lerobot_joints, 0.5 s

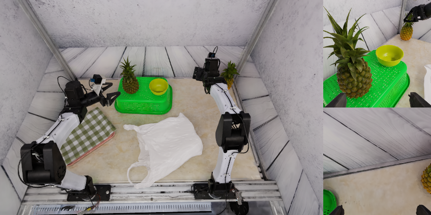R joints 3 115 102 -21 6 11, 584 -296 227, 83 -7 -56, -15 -98 -10, 84. L joints 1 89 62 10 51 13, 435 184 270, 62 -76 -19, -78 -63 1, 70. Camera -109 -49 923, 55 0 -83, -1 -100 0
{"right_j1.pos": 3.1, "right_j2.pos": 114.8, "right_j3.pos": 102.0, "right_j4.pos": -21.3, "right_j5.pos": 5.7, "right_j6.pos": 10.8, "right_grip.pos": 89, "left_j1.pos": 0.9, "left_j2.pos": 88.7, "left_j3.pos": 61.6, "left_j4.pos": 10.3, "left_j5.pos": 51.0, "left_j6.pos": 12.6, "left_grip.pos": 74}

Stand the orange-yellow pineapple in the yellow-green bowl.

{"right_j1.pos": -4.5, "right_j2.pos": 106.8, "right_j3.pos": 82.6, "right_j4.pos": 4.2, "right_j5.pos": 2.8, "right_j6.pos": 5.5, "right_grip.pos": 89, "left_j1.pos": 4.4, "left_j2.pos": 91.0, "left_j3.pos": 68.2, "left_j4.pos": -5.5, "left_j5.pos": 64.2, "left_j6.pos": 24.2, "left_grip.pos": 74}
